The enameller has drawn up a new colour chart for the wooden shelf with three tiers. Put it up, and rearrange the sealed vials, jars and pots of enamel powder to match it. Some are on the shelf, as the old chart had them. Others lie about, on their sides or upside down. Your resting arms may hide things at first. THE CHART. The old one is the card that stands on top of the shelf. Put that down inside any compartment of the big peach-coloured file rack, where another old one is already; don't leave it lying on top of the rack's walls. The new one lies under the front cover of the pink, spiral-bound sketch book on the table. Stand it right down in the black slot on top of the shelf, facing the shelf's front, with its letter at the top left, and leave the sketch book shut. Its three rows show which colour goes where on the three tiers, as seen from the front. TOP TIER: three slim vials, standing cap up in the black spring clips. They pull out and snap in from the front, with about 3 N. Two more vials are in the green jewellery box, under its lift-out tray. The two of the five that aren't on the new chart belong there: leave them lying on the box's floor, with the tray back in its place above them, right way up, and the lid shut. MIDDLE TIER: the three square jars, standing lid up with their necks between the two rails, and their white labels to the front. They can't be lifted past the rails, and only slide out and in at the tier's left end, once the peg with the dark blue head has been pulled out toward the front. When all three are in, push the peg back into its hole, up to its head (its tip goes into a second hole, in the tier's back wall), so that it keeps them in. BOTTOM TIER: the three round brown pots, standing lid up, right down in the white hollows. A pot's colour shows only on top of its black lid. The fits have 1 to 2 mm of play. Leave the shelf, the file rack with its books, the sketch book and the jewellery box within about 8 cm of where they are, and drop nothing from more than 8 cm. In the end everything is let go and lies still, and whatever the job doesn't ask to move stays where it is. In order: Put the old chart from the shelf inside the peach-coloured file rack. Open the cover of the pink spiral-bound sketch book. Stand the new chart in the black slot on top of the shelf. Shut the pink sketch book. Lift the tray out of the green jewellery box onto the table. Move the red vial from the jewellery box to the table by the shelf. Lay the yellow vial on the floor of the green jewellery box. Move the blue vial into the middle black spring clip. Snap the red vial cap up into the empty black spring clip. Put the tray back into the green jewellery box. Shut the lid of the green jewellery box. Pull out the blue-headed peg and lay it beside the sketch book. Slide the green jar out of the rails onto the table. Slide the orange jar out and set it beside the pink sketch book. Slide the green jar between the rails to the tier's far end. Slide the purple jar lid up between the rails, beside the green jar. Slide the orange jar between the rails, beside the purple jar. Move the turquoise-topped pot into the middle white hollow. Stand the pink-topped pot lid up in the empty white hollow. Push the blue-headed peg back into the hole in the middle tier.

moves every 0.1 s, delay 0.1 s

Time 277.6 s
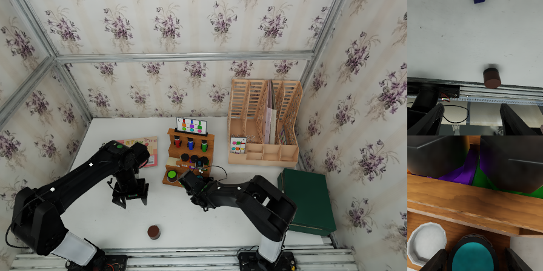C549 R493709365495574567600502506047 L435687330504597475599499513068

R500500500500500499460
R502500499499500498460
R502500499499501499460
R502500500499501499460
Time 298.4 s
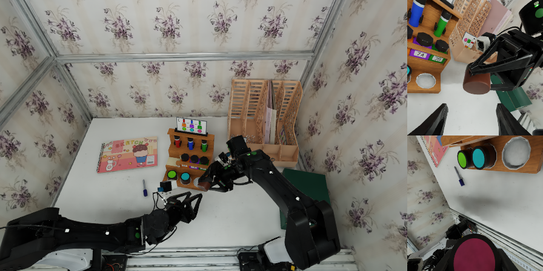C549 R498678345426567498566572481044 L486673333562521576569439461055

R501515540541501472490 L429543492477487529495
R502515541543502472490 L429542491475488530492
R503514543544503472490 L428537490474488530494
R503512543544504472490 L430535493471488529492
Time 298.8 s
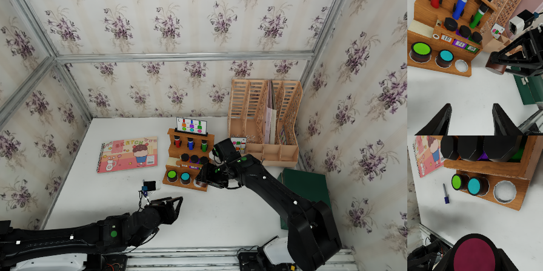C549 R496682350442580518582558506044 L470677332550543575581446478047

R501507545545504473490 L431535496469487530494
R500504545546504474490 L434541505468486531500
R499503544546504475490 L439544510468485531500
R497509538541504477490 L446549518468485530500
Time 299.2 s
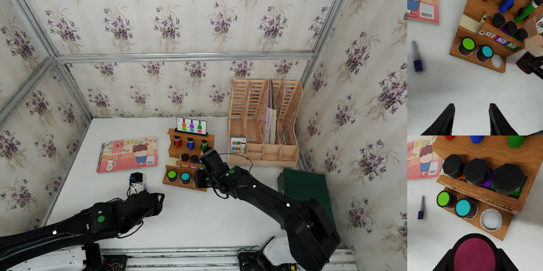C549 R493688358464579550593525529044 L451682338522571566593465506040

R495513532536504480490 L453547522470485528500
R496516526527504486490 L466542524477489520500
R498517522520504492490 L477536524484492514500
R503519517513504495490 L480535512489496510500
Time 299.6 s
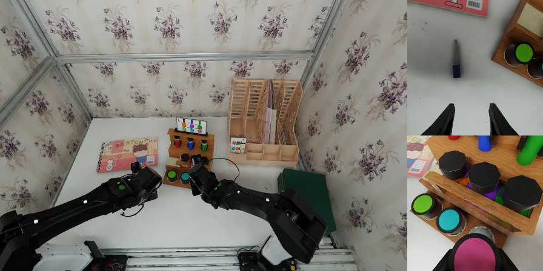C549 R492698361476572565594500535044 L440695348495587549596490527040

R506523513507505496490 L481535505491497509500
R505515510506505497490 L485526499493498506500
R504506510505505499490 L486521494493498506500
R503497510506505500490 L488516492494499505500
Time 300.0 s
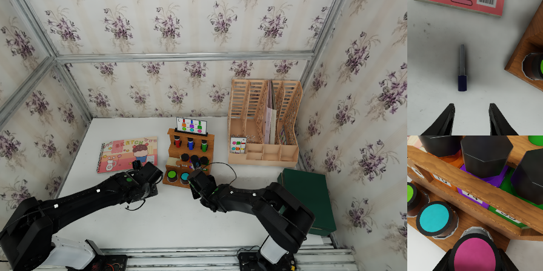C549 R492705362478572566593495536044 L438700352492588546596494529040

R503495509506505501490 L489514491494499505500
R503496509506505500490 L489514490494499505500
R504497508505505500490 L488515490494498505500
R504498507504504499490 L489513490494499505500
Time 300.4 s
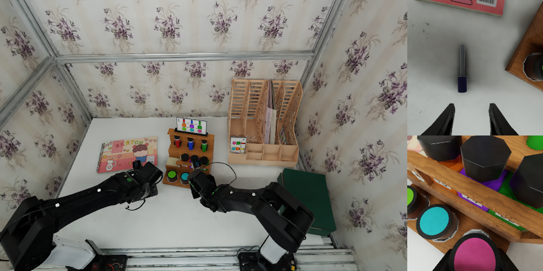C549 R492704364479570568594495534044 L438702351491589545596495529040

R504500504503503499490 L492509493496499504500
R503501502 L495504495498499502500
R502501500 L497501497
L498501498
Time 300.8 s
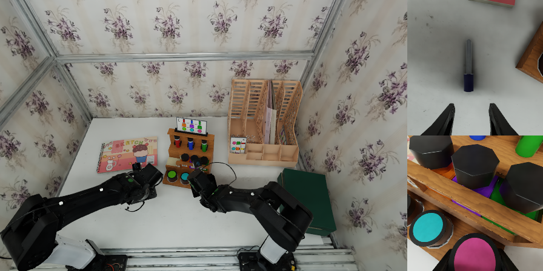C549 R493704365481568571595493531044 L436704350488590542596499529040

hold
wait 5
R497503498
R494506496500498500490
R495509496
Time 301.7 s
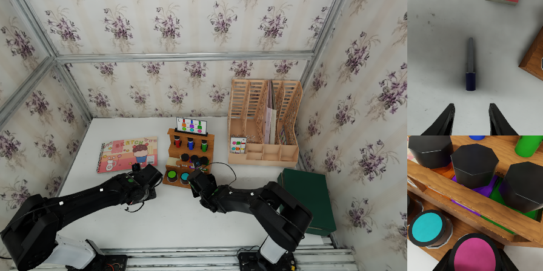C549 R493704364481568571595493532044 L436704350488590542595499530040

R497510498
R500508501
R500507502
R499504501
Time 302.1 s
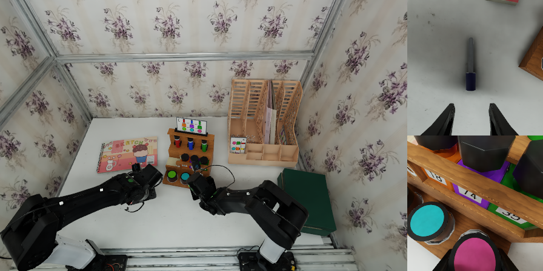C549 R492707363481568570594493533044 L436704350488590542595499530040

R500504500
R500504500
R500504499
R500504501
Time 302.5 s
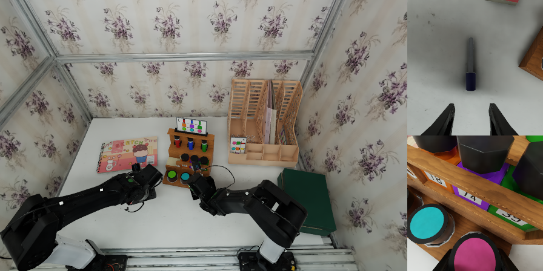C549 R492707364480567572594493533044 L436704350488590542595499530040

R499504503500500500490
R499504505
R498504506500500501490
R497504505501500502490
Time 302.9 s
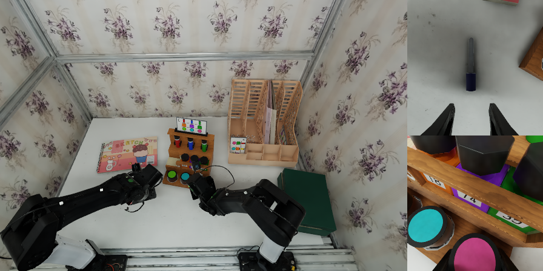C549 R492708365481566572595493532044 L435704350488590542595499530040

R496504504502499503490
R496504501504499505490
R497503499506498506490
R499503499507499507490
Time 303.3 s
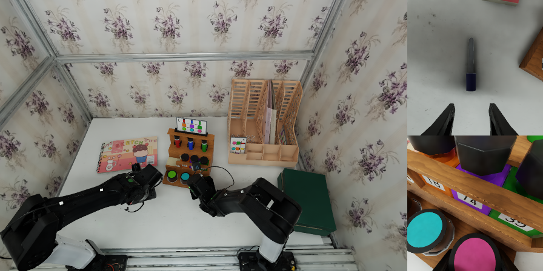C549 R491708365478562575595496531044 L435704350488590542595499530040

R499503499508499507490
R499502499506499504490
R499502499503499502490
R499501500
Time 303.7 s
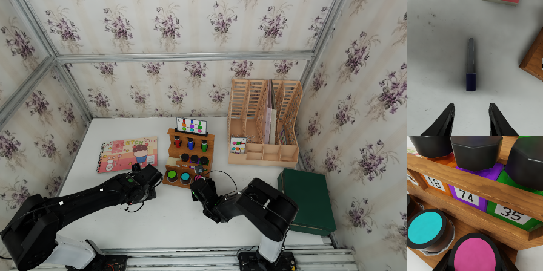C549 R492709365475555579595499531044 L435704350488590542595499530040

R499502500
R499502499
R499502499
R499502499
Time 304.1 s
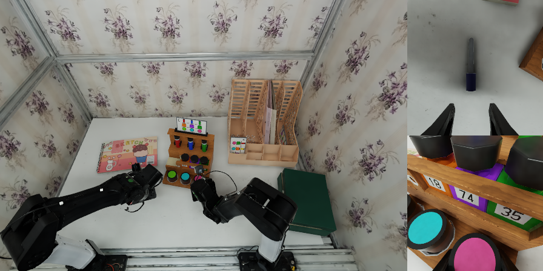C549 R492709365475555580595499531044 L435704350488590542595499530040

R499502499
R499502499
R499502499
hold
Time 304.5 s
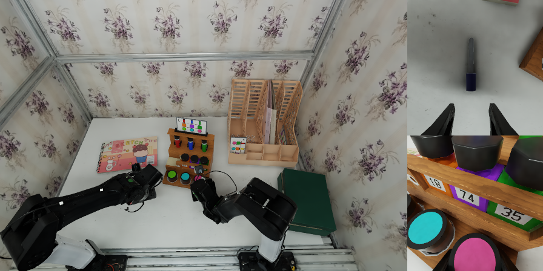C549 R492709365475555580595499531044 L435704350488590542595499530040

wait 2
R499502499499499500515 L501508507502501499500
R499501499499499500515 L502517515504502497500
R501503499499500499514 L499525516503501498500
R503502499499501499500 L497529517501501499500
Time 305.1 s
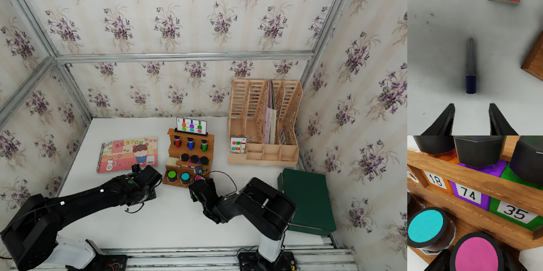C549 R491709365474555579595499532058 L434708351488589543595498530040

R509502492498502497500 L497527512499501500500
R515502484496503495500 L497522507498501501500
R524499471495504492500 L500514505
R532497461493505490500 L502509503
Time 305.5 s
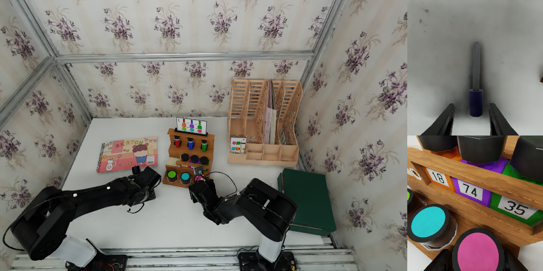C549 R492709361474557578594498533058 L432714353487590542595500531040

R538489452493504490531 L502506502
R540481449493502491531 L501506501
R552476462490505493517 L500506501
R564478478487508493500 L500506500
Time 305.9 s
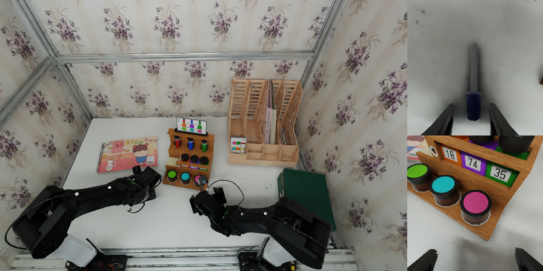C549 R498704347474562574593496536088 L433714354487589543595499531040

R574482490485511493500 L500505500
R574485491483511493500 L501503500
R568480491484508495500 L501502500499500499460
R562474493485506497500 L501502499499500499460
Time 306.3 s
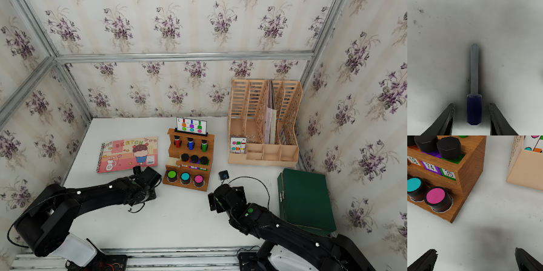C549 R521694346485571569597498522088 L433715354487589543595499530018

R562472494487506498500 L501501498499500499483
R560471494488505498500 L500501498498500499486
R561470496489506499500 L500501498498500500486
R561468498491508499500 L500501498499500500486
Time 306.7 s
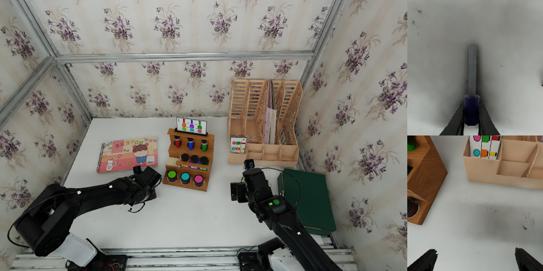C549 R541685348494577564600500509088 L433715354487590543595499530015

R554469501495509499500
R546471503497510499500
R525483500498505500500
R511488497
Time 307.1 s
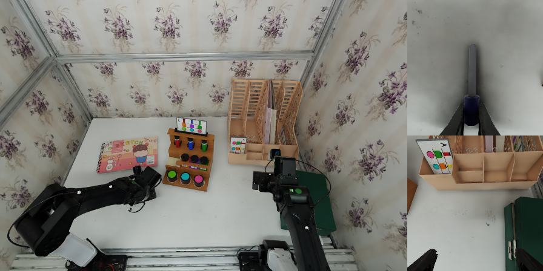C549 R562676351505580560600500492088 L433715354487590543595499530015

R501493495
R500490495
R501489496
R501489497
